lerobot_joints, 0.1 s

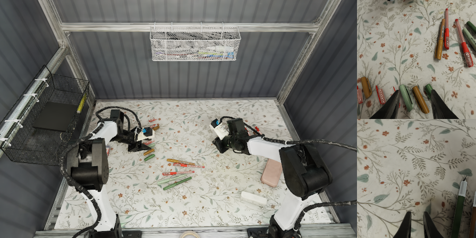R joints 18 103 57 -3 -12 -15, 411 -130 50, 53 40 -75, 61 -80 0, 19. L joints 2 110 76 -47 48 91, 381 196 89, 13 -73 -67, -99 -3 -17, 46. Camera -134 61 877, 64 -1 -77, -2 -100 -1
{"right_j1.pos": 17.5, "right_j2.pos": 103.1, "right_j3.pos": 56.5, "right_j4.pos": -3.4, "right_j5.pos": -11.8, "right_j6.pos": -15.0, "right_grip.pos": 20, "left_j1.pos": 2.4, "left_j2.pos": 109.7, "left_j3.pos": 75.9, "left_j4.pos": -46.8, "left_j5.pos": 47.7, "left_j6.pos": 90.5, "left_grip.pos": 48}

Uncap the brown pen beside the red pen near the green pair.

{"right_j1.pos": 20.8, "right_j2.pos": 101.4, "right_j3.pos": 56.8, "right_j4.pos": -6.1, "right_j5.pos": -16.4, "right_j6.pos": -21.3, "right_grip.pos": 19, "left_j1.pos": 0.9, "left_j2.pos": 113.3, "left_j3.pos": 81.9, "left_j4.pos": -54.9, "left_j5.pos": 48.9, "left_j6.pos": 98.4, "left_grip.pos": 48}
